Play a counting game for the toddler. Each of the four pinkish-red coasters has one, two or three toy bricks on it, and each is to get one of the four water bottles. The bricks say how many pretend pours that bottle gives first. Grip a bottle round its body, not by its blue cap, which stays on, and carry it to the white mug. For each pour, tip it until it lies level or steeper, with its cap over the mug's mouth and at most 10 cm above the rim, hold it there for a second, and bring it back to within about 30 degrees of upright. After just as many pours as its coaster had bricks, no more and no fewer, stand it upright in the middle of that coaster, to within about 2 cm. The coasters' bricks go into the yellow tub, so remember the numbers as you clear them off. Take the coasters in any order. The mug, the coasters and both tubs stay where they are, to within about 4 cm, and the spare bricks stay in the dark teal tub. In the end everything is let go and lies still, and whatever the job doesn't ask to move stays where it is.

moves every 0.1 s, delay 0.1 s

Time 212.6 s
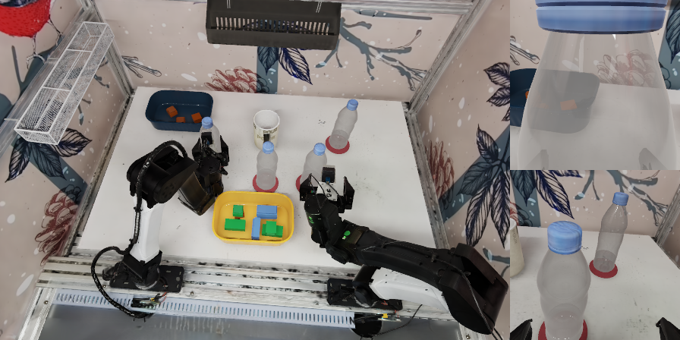C558 R563697360520515597597484482090 L469712405491506599600502509063

L500503499498500501529
L500503500498500501525
L500495500
L501490501504500497500
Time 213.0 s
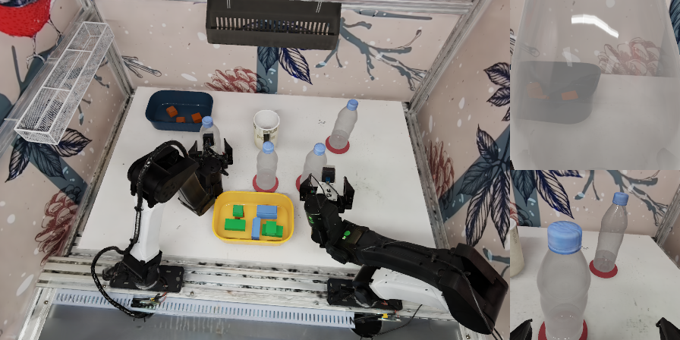C558 R563697360520515597597484482090 L469716405490511599599507509089

L501489501504500497500
L500483491503499498500
L499477482502497499500
L502471470503498498500
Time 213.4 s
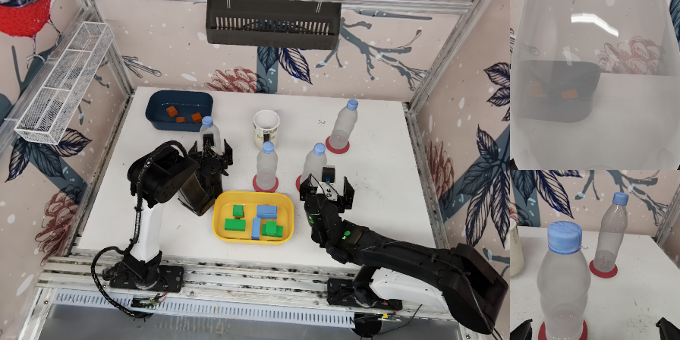C558 R563697360520515597597484482090 L469715402490511599599507509089

L503468467504498497500
L502476470503498497500
L500485475501497498500
L499491479501497499500
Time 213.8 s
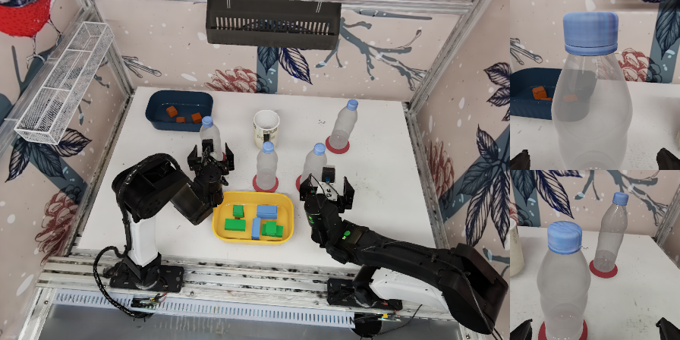C558 R563697360520515597597484482090 L472707393492508599600504508089

L499493481
L498494483
L498492486
L498491489501498498500
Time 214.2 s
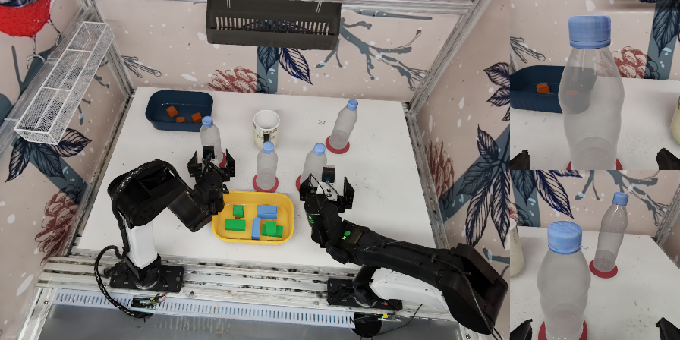C558 R563697360520515597597484482090 L472707387491508599600505508089

L498491490
L498492490
L499494490
L499496492500499500500
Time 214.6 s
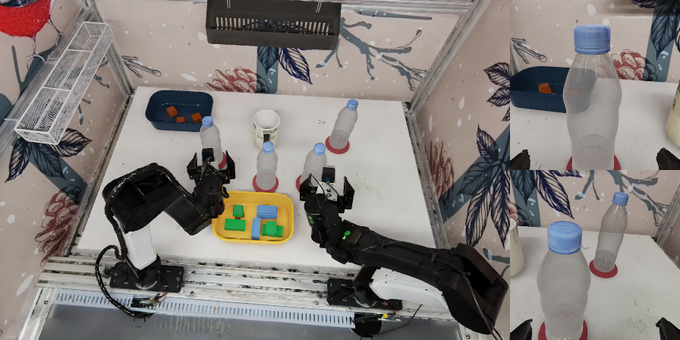C558 R563697360520515597597484482090 L473705384491508599600504508089

L498497495
L497497497
L497497498
L498496498
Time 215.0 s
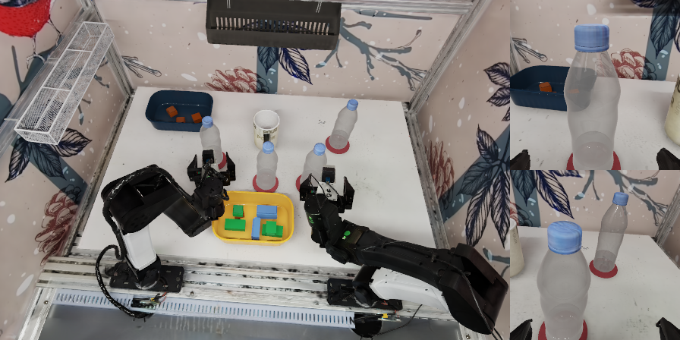C558 R563697360520515597597484482090 L473705383491508599600504509089

L498496498
L498497498
L499499499
hold
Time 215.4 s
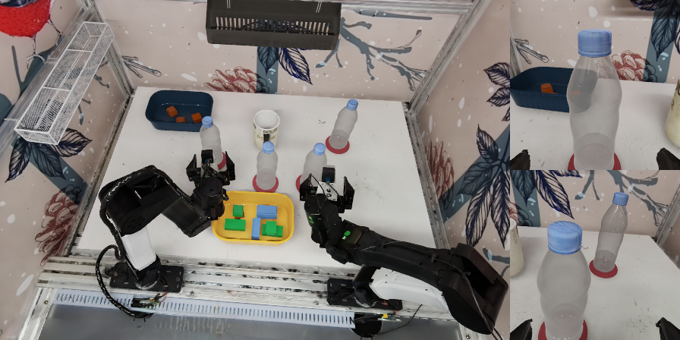C558 R563697360520515597597484482090 L472704383490507599599504509089

hold
hold
hold
hold
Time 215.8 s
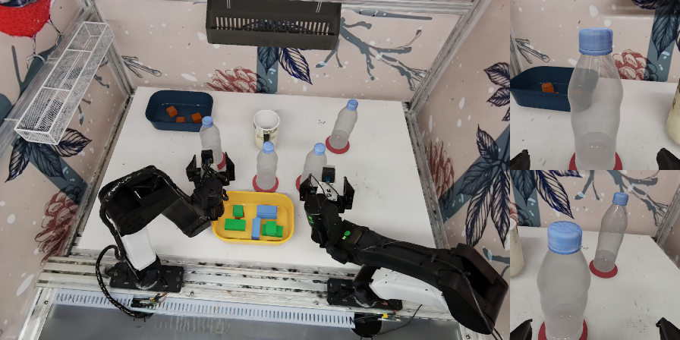C558 R563697360520515597597484482090 L472704383490508599599504510089

hold
hold
hold
hold
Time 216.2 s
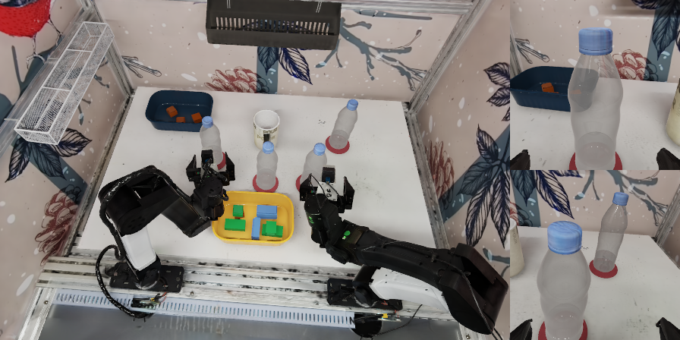C558 R563697360520515597597484482090 L472704383490508599599504510089

hold
hold
hold
hold
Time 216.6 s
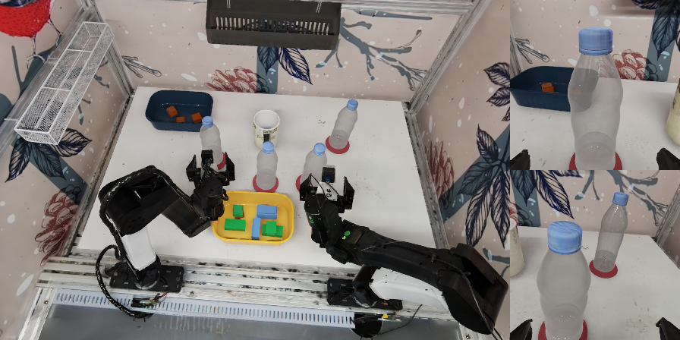C558 R563697360520515597597484482090 L472704383490508599599504510089

hold
hold
hold
hold
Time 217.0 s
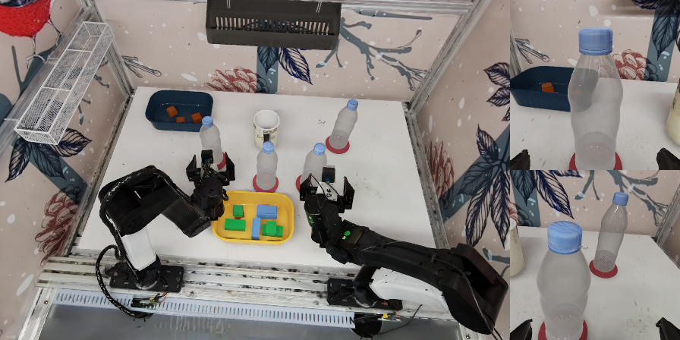C558 R563697360520515597597484482090 L472704383490508599599504510089

done
